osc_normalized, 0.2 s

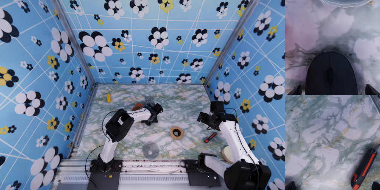R 243 -369 155, 36 -21 -91, -50 -87 1, 92. L 328 21 18, 33 1 -94, 4 -100 0, 80. Camera -113 70 895, 62 0 -78, 0 -100 0

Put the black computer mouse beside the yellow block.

[0.000, 0.000, 0.000, 0.000, 0.000, 0.000, -1.00, 0.000, 0.000, 0.000, 0.000, 0.000, 0.000, 0.14]
